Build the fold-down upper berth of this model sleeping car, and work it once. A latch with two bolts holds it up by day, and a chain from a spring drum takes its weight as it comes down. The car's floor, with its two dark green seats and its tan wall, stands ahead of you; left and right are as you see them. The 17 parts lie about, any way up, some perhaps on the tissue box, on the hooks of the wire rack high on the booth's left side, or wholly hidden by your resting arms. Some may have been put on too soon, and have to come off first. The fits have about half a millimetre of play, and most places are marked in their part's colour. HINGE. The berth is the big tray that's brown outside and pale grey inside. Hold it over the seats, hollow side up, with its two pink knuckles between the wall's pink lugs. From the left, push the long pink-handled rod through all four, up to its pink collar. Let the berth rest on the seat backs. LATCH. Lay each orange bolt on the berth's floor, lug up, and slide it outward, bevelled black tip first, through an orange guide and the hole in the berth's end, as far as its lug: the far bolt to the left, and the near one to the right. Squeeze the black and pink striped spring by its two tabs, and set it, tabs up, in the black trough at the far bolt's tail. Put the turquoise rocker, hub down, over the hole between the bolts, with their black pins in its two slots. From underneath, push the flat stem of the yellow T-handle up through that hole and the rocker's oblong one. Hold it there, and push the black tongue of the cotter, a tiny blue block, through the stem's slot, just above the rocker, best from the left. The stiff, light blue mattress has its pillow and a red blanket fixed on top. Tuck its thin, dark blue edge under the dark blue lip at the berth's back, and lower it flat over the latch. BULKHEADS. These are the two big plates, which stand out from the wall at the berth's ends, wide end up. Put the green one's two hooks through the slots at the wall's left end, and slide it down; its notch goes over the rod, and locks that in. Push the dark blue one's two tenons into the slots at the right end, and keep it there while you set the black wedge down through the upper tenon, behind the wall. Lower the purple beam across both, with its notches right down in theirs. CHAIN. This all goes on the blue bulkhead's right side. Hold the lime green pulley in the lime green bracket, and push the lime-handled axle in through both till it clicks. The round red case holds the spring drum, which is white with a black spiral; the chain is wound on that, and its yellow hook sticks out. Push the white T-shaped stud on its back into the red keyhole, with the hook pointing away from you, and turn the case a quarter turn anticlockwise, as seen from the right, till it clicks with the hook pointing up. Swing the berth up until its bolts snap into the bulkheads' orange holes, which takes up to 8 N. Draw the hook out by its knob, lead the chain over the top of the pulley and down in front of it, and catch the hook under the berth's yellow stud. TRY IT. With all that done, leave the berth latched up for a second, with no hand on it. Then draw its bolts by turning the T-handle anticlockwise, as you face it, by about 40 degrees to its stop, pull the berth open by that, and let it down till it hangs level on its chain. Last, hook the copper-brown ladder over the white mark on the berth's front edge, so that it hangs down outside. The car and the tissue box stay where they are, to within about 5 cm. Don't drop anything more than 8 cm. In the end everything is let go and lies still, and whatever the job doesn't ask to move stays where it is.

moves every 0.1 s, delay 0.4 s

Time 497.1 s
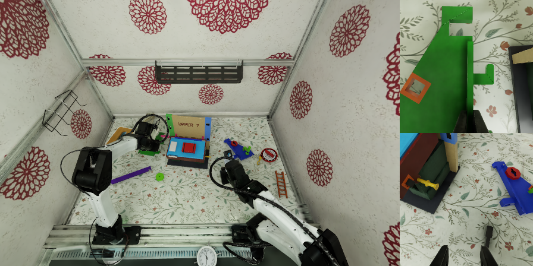C550 R532688357484563576597494524030 L435706401517587547597493478006

hold
hold
hold
R486497497500497505500 L493493490501496495495
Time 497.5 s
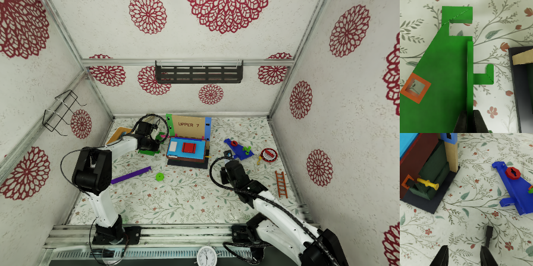C550 R532688357484563576597494524030 L435705401517586548597494477006

R471494494501495511500 L486485482504493491495
R463492492501494514500 L483478478505491488495
R458489492501494517500 L489469481508489485495
R457488493501495518500 L497467484509489483495
R458488493501495518500 L502473483508491483495
R457485494501495519500 L505474481507490483495
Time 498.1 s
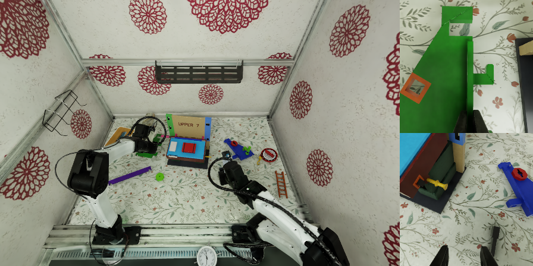C550 R527687356479562576596498528030 L431705396516586548598492481006

R455483494501495521500 L507474481507490482495
R457484494501495520500 L509475482507490483495
R455482494501495521500 L513473482507490482495
R454481493502495521500 L516473481507489481495
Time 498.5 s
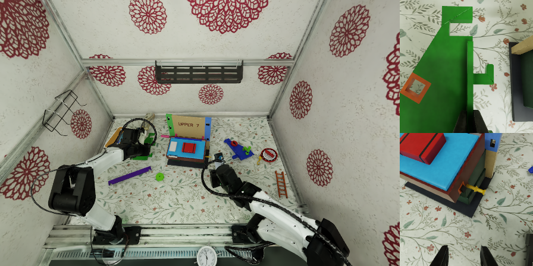C550 R515686352465558574593511535030 L427696389520579558598482491006

R456481494502495520500 L516475482506490482495
R456480494502495521500 L520474481507490482495
R455478494502495522500 L521473481507489482495
R457478494502495521500 L520476482506489484495
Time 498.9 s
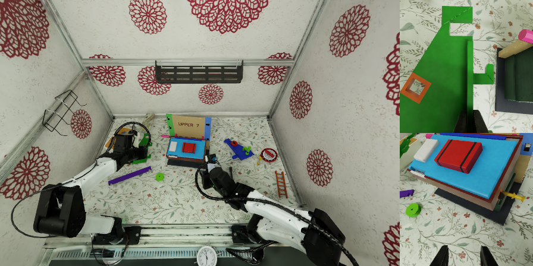C550 R502684350452551571588525541030 L427689381523572566595469501006

R455477493502495521500 L521474482506488483495
R454474493503495522500 L521474482506487483495
R456472494503495522500 L520478482505487484495
R456470495503495523500 L522477482505486484495
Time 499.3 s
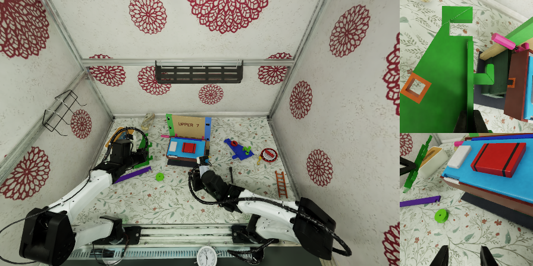C550 R489682347440543568580538546030 L432681374527563573589454506006

R457468495503495523500 L524479483504485484495
R457469494503495522500 L525481483504485485495
R468473495503496518500 L514487490502487489495
R481476498502498514500 L509489494502486491495
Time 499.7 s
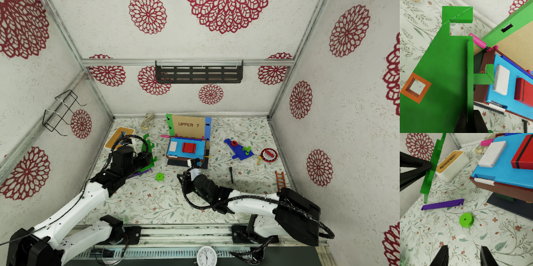C550 R476681344431534563571549551030 L440673366530553580581441509006

R491480500502499510500 L508489496502487492495
R494484500501499507500 L512488494502490493495
R495489500501499505500 L512487496502492493495
R495491500501499504500 L509487499502492494495
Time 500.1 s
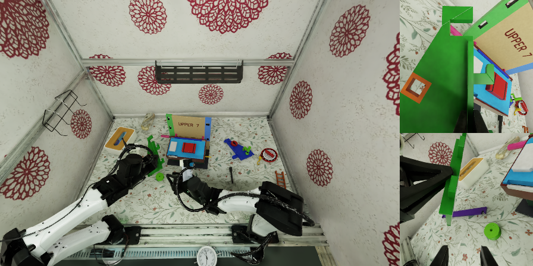C550 R465677342424522561560558555030 L449667360529546584572432512006

R495491500501499504500 L508486500502493494495
R496494500 L508486500502494495495
R497497499 L509487499502495496495
L509487499502495496495
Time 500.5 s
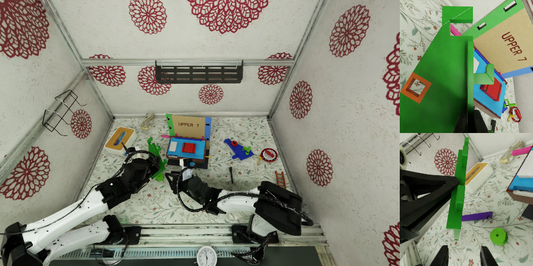C550 R465674342423518561558560555030 L452666357526543586567428516006

L509488499502495496495
L506490500501496497495
L505491501501497498495
L503492502
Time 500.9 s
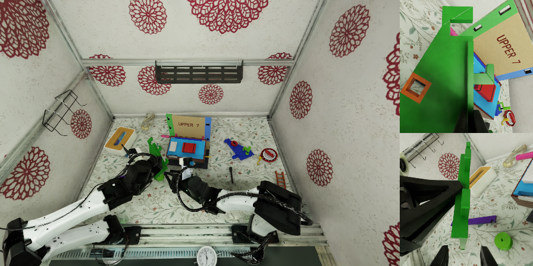C550 R464672342422515561556561556030 L455664356524541588564425517006

L504493502
L504493502
L505493501
L504494501
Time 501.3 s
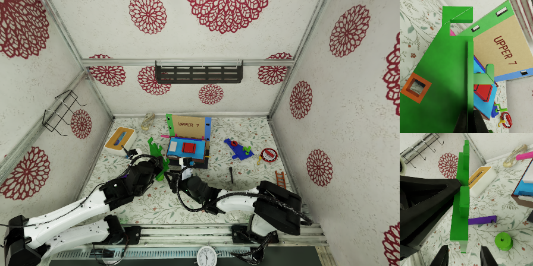C550 R464672342422515561556561556030 L456663356523539589562424518006

L502497500
hold
hold
hold
